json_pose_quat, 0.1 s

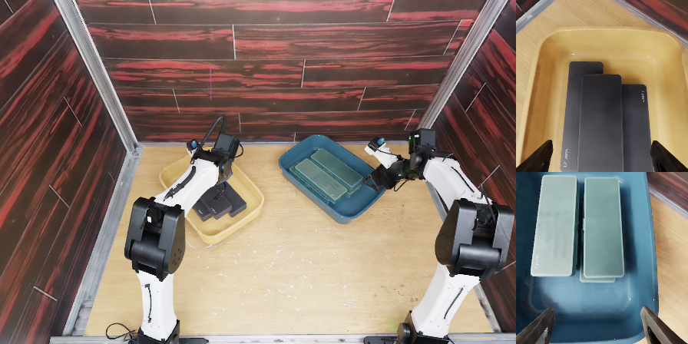R 472 -302 141, 48 39 -79, 64 -77 0, 78. L 471 238 140, 50 40 -77, 62 -78 0, 86. Camera -123 70 896, 63 0 -78, -1 -100 0
{"right": {"position": [0.472, -0.302, 0.141], "rotation": [0.109, -0.888, -0.322, -0.308], "gripper": 0.078}, "left": {"position": [0.471, 0.238, 0.140], "rotation": [0.111, -0.888, -0.310, -0.322], "gripper": 0.086}}

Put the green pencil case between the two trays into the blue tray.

{"right": {"position": [0.460, -0.299, 0.150], "rotation": [0.119, -0.883, -0.327, -0.314], "gripper": 0.077}, "left": {"rotation": [0.111, -0.888, -0.310, -0.321]}}
